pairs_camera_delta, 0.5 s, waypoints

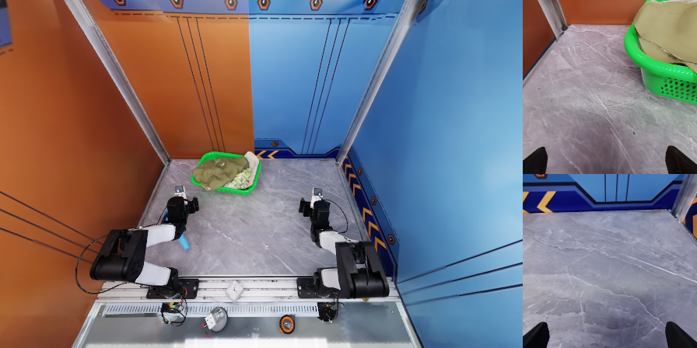R 253 133 912, 9 -44 89, 100 5 -7, 90. L -389 132 937, -23 -37 90, 97 -11 21, 89. Camera 892, -1 -65 -76

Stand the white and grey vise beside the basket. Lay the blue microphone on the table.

R: position x=-114 y=+95 z=-82 rotation rx=-21.8 ry=-19.0 rz=-30.3 grip=-12 | L: position x=-21 y=+38 z=-55 rotation rx=-30.2 ry=+0.8 rz=-20.4 grip=-16
